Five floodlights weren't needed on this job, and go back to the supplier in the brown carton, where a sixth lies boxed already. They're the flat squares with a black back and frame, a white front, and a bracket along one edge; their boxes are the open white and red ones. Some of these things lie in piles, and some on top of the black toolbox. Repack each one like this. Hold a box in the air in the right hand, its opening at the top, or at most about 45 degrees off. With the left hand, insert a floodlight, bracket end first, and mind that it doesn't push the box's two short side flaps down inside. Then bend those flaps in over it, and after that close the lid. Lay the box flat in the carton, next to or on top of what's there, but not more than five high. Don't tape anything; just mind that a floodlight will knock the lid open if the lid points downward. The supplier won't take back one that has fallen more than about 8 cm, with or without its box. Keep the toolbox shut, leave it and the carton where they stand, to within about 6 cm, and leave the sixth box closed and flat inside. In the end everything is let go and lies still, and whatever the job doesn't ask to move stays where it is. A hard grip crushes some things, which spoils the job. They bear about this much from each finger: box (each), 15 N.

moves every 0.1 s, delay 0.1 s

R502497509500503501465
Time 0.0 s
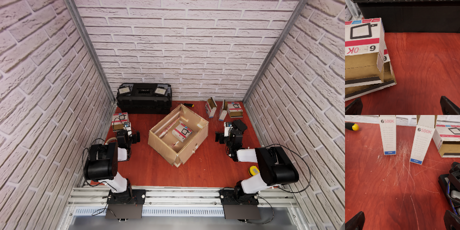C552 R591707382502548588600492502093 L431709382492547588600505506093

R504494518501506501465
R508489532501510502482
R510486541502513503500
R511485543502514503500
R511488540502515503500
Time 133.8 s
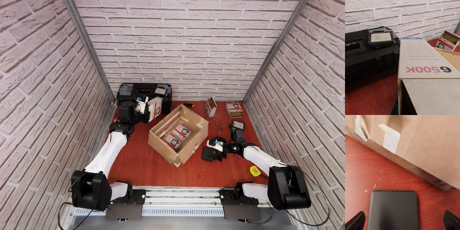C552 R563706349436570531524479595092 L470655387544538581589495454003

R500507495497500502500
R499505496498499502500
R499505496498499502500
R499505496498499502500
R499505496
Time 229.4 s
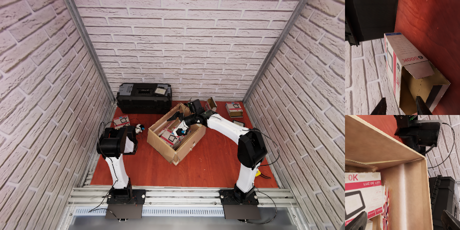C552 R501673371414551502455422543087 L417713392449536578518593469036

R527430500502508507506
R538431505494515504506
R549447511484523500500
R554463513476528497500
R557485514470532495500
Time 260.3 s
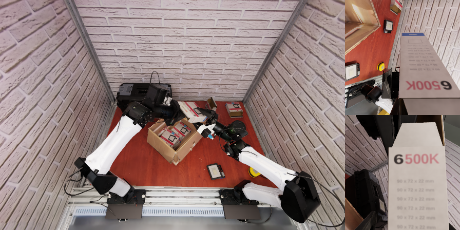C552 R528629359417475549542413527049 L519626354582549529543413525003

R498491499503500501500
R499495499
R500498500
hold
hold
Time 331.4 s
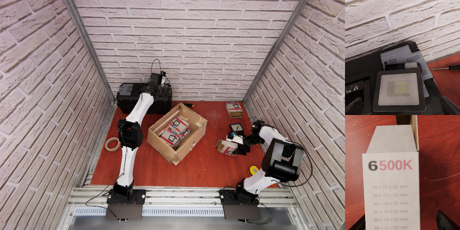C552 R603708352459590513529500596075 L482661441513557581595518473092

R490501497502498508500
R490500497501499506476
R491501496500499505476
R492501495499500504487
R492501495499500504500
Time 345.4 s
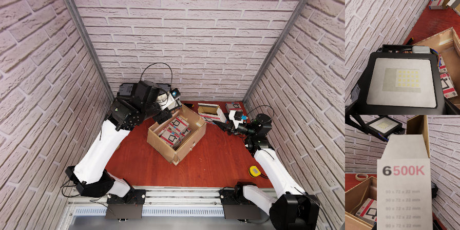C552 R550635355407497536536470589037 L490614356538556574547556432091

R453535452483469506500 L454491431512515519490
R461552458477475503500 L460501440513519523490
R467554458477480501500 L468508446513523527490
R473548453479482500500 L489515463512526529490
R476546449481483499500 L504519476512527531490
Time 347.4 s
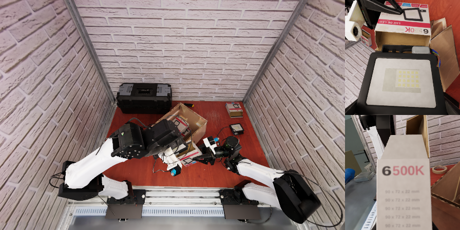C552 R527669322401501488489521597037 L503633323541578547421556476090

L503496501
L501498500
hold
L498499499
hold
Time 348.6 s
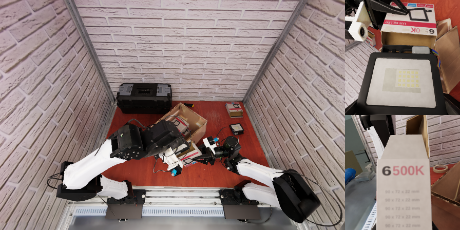C552 R527669322401501488488522597037 L503635323545576547423560477090

L505500507500500490490
L511497506501501490490
L511503507501500493490
L508503506501500495490
L507501506501500495490
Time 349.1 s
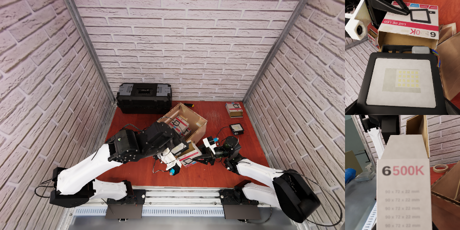C552 R527669322401501488488522597037 L503638325550572547428565476090

L506500508501500496490
L506501508501500496490
L506500507
L505499504
L503497503
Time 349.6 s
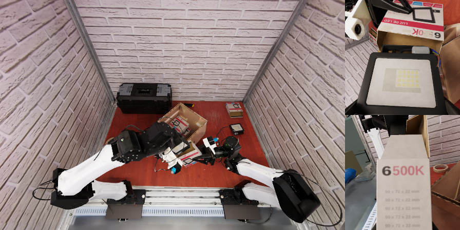C552 R527669322401501488488522597037 L504640327551571548429567476090

L502496502
L502496502
L502497502
L502498502
L501498502
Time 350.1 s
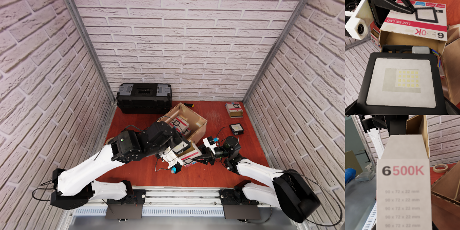C552 R527669322401501488488522597037 L505639327553570548431568477090

hold
hold
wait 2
L502504500
L504508500
L505511501
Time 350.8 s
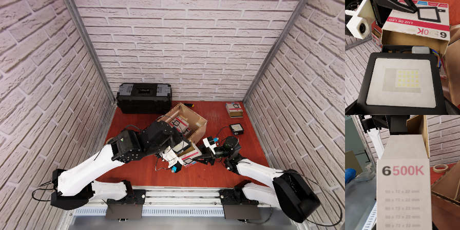C552 R527669322401501488488522597037 L505640328553570548431569477090

L506512501
L500509500
L495507498
L490505496
L488505496
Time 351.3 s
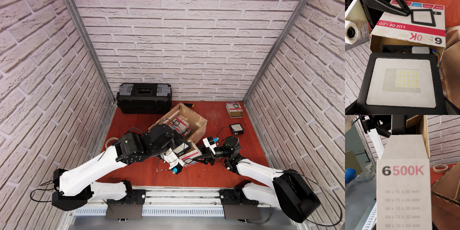C552 R527669322401501488488522597037 L505644327553570548431568477090

L495504498499500503490
L502503500498501508490
L507502500498502512490
L507501500498503514490
L503501499498503515490
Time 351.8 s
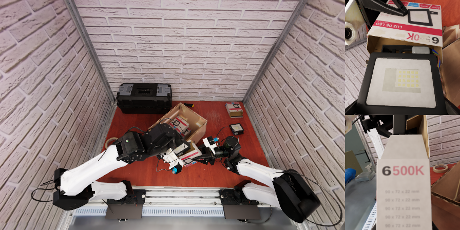C552 R527669322401501488488522597037 L507644328550574546427564477090

L500502499498503516490
L501501499499502513490
L502499499500501510490
L503497500500500508490
L504495501500500506490
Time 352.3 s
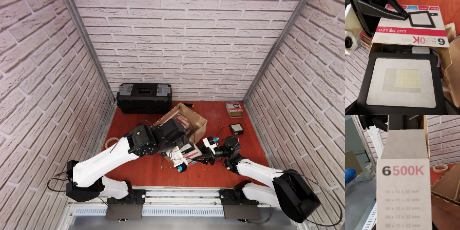C552 R527669322401501488488522597037 L511643328543579543420556478090

L499499500500499505490
L493505498500499505490
L492506497500499504490
L489507496500499504490
L487508496500499504490
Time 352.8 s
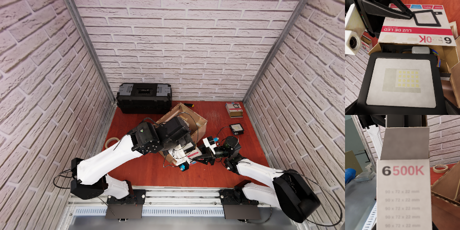C552 R527669322401501488488522597037 L512642329542580543419555478090

L488506496500499503490
L491504497
L493503498
L494503499500499503490
L495503499
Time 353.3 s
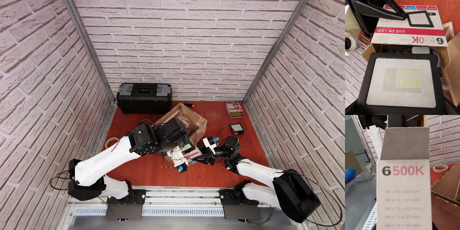C552 R527669322401501488488522597037 L510643328542580543419554478090

L495503499
L495503499
L495503498
L496503498
L497502498
L498501499
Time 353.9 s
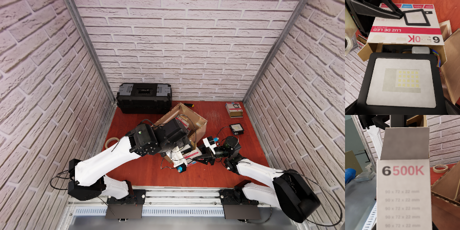C552 R527669322401501488488522597037 L509643328540581544418553478090

hold
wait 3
L503502500
L505505500
L508507500
L510507501
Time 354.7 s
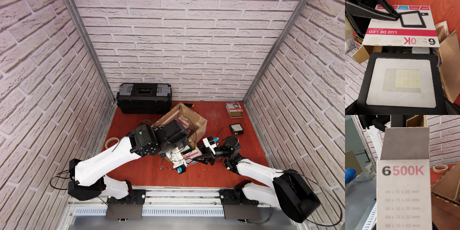C552 R527669322401501488488522597037 L509646327538582543417551477090

L513507502
L516510503
L518512502501500497490
L520512502501500497490
R500498500 L519510502501500496490
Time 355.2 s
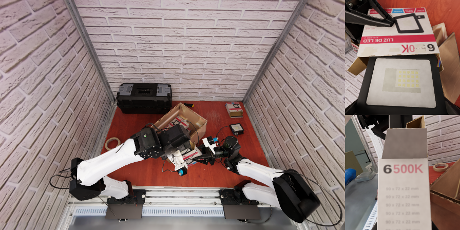C552 R527669322401501488488522597037 L511650326537582543416550478090

L515505503501500496490
L513505504501499497490
L512504503
L512506502
L512508501
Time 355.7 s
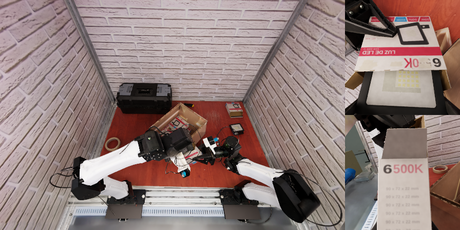C552 R527669322401501488488521597037 L513653326539581543417551478090

L510507502
L509503503
L508501504
L507500504
L507500503
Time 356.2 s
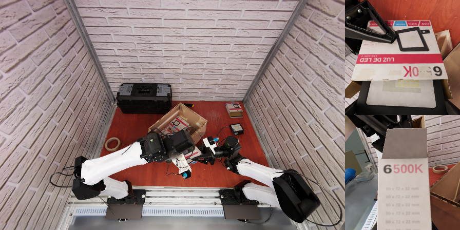C552 R527669322401501488488521597037 L514654326539581543417552478090

L507501503
L506501503
L505501502
L503501501
hold
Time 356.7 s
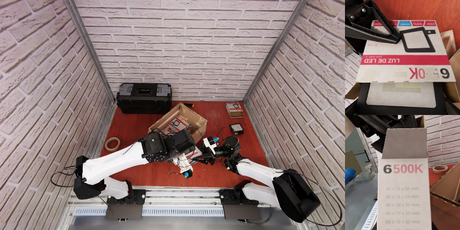C552 R527669322401501488488521597037 L516654326540581544418553478090

hold
hold
hold
L499500500500501500514
hold
hold
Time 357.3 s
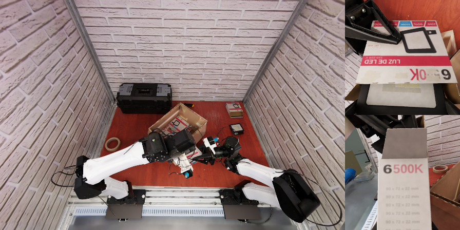C552 R527669322401501488488521597037 L516654326540580544418553478092

hold
hold
hold
hold
hold
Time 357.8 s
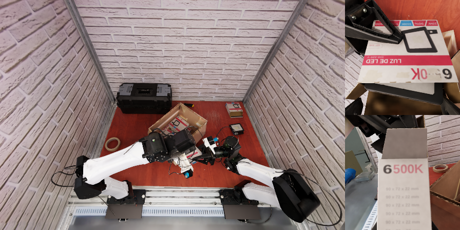C552 R527669322401501488488522597037 L516654326540580544418553478092

hold
hold
L494495498
R500498500 L490488497
L486484496501498502500
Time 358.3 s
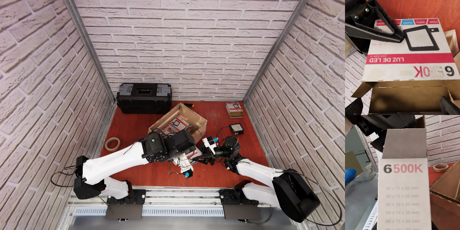C552 R527670322401501488488523597037 L516654326540580544418553479092

L483481495503497502500
L482488494508493503500
L482496494511490505500
L484502497512488505500
L483507502512487506500
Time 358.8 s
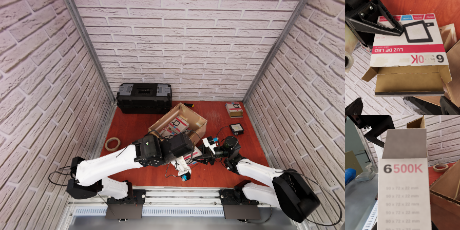C552 R527670322401501488488522597037 L513649323539576552418554482092

L483507504512486506500
L484504503513486505500
L485502503512487504500
L487501505508490503500
L489501506505492503500
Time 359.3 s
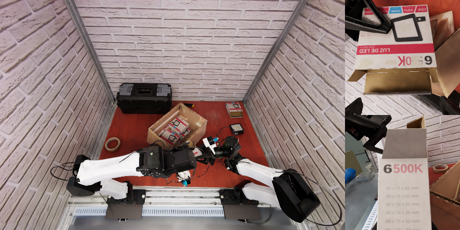C552 R527669322401501488488522597037 L510651322530570565418553480092

L492501505503494503500
L493501504503495503500
L494502503502496503500
L495502502502497503500
L496502502501498503500
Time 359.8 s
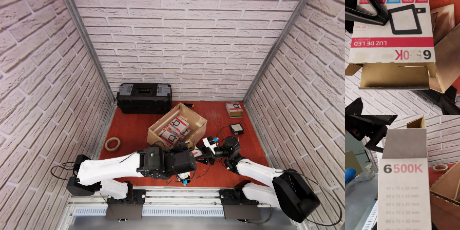C552 R527669322401501488488522597037 L508650323527569568418553478092

L498502501
hold
hold
hold
hold
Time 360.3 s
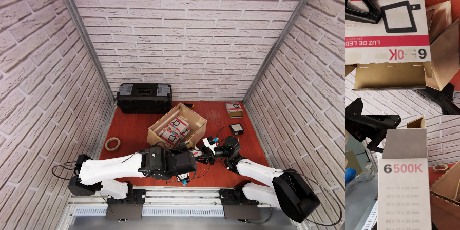C552 R527669322401501488488522597037 L508651323524569569417551477092

L501498500
L501498500
hold
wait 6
L497505499500500499460
L494509498500500499460
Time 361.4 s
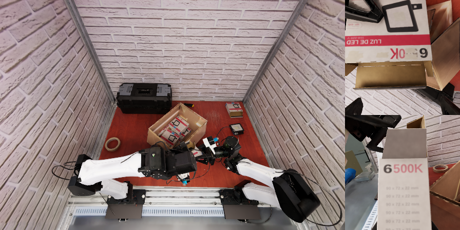C552 R527669322401501488488522597037 L508651323524569569417552478076

L491514498500500499475
L488515497
L489514497500499497500
L490513497500499496500
L495512497500499496500
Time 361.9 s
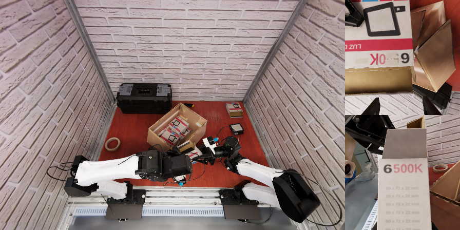C552 R527669322401501488488522597037 L503656322524569568417551477051

L500511498500499497500
L506511500500499497500
L509514502
L510517503
L511519503
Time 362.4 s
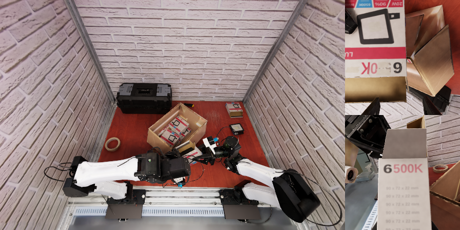C552 R527669322401501488488522597037 L504660322525569568418552477051

L509514502
L506509501
L506501502
L507496503
L509491503
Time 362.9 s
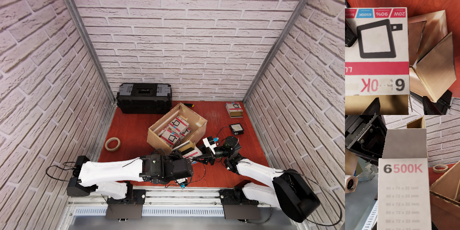C552 R527669322401501488488522597037 L507662322525569568418553477051

L509486504
L508489504
L507494505
L508497505
L507498505
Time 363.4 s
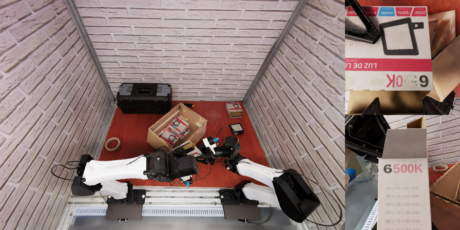C552 R527669322401501488488522597037 L512658324526568569419554477051

L504499503
L501500502
hold
L501503501
L501505502
L502507502
L503509502
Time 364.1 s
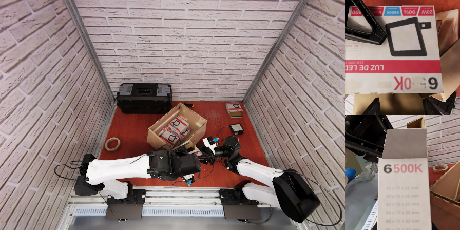C552 R527669322401501488488522597037 L513657324525568569419554477051

L503509501
L502509501
L501509501
L501509501
L501509500
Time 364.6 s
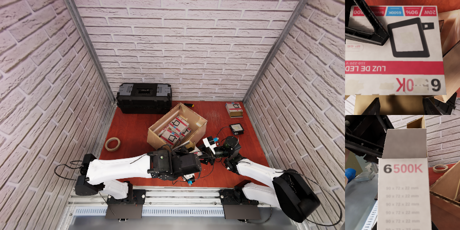C552 R527669322401501488488522597037 L514657325526567569419554477051

L501509500
L501507500
L501504500
hold
hold
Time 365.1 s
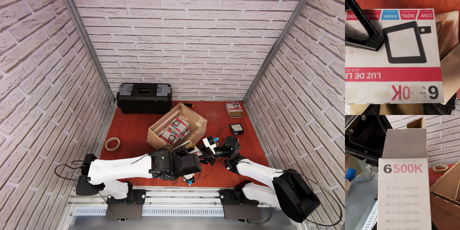C552 R527669322401501488488522597037 L514660325525568569419553477051

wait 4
L493487498
L488474496
L498466500
L511461503
L523468507
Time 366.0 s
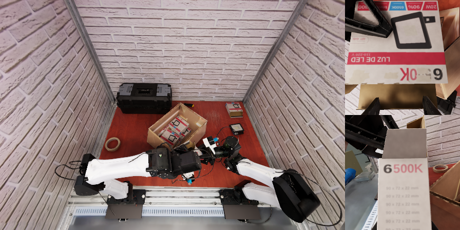C552 R527669322401501488488522597037 L515651325527567569420555477051

L527475508500500503500
L518487505500500503500
L508494502
L500504500
L502507501
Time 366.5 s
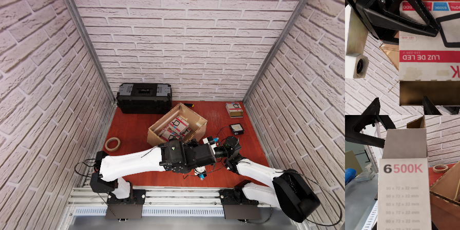C552 R527669322401501488488522597037 L524647327526568569419554477051

L505512502
L508514503
L508509503
L506503502
L499500499
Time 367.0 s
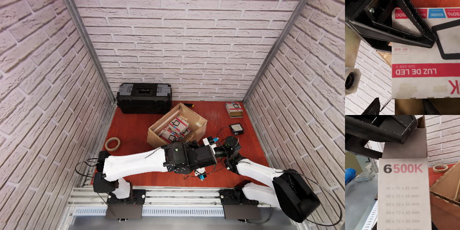C552 R527669322401501488488522597037 L525651328525569568418553477051

L491500497
L485500496
L482495495
L483495495501500497500
L486498496
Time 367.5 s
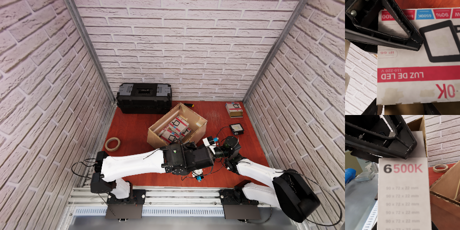C552 R527669322401501488488522597037 L521654327524569568417552477051

L488501497
L487503498
L487502498
L488501498
L489500497
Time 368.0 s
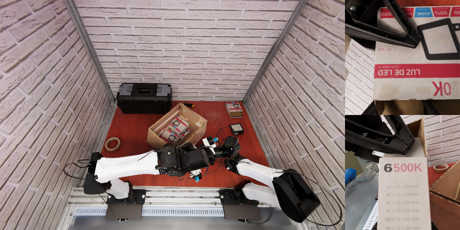C552 R527670322401501487488523597037 L521654327528567569420556478051

L491502498500500503500
L492504498500500504500
L494505500500500503500
L496507500500500503500
L496507499500500503500
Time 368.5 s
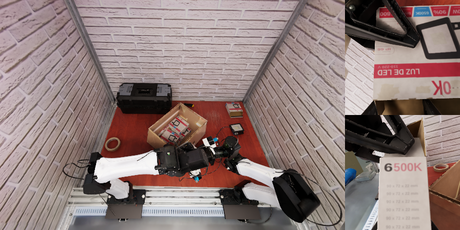C552 R527670322401501488488523597037 L520655327528567569420556478051

R500498500 L496506498499500504500
R500498500 L496505498499500504500
R500498500 L495505498499500504500
R500498500 L496505498499500503500
R500498500 L496504498499500503500
R500498500 L496504498499500503500
R500498500 L496504499499500503500
R500498500 L496504499499500503500
R500498500 L496504499499500503500
R500498500 L497504499
R500498500 L497504499
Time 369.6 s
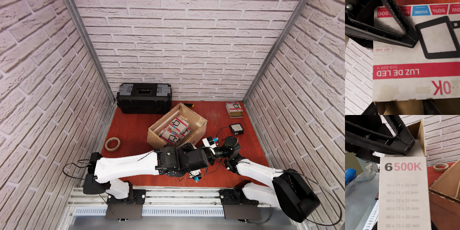C552 R527670322401501488488523597037 L520655327527567569420556477051

R500497500 L498503499
R500497500 L499503499
R500497500 L499502499
R500497500 L500502499
R500497500
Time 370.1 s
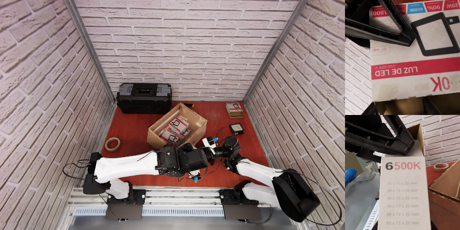C552 R527670322401501488488524596037 L519655327526567569419554477051

R500497500
R500497500 L501502500
R500497500 L502501500
R500497500 L503501500
R500497500 L503501500
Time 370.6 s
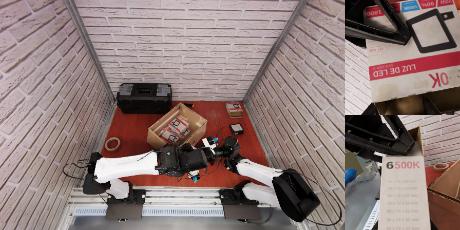C552 R527670322401501488488523597037 L518655327525568569418553477051

R500498500 L503501500
R500498500 L504500500
R500498500 L504500500
R500498499 L502498499500500495500
L500495499499499491500
L499492498499498487500
L498489498499498484500
L499490498499498487500
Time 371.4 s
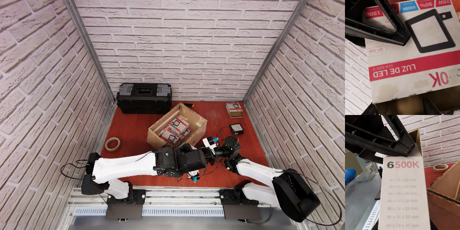C552 R527669322401501488488521597037 L518655326528567569422557476051

L500491499500499490500
R499503500 L502491500501499492500
R499504501497501498500 L502492500501499493500
R500504501497501498500 L502492501501499493500
R500504501497501498500 L503491501501499493500
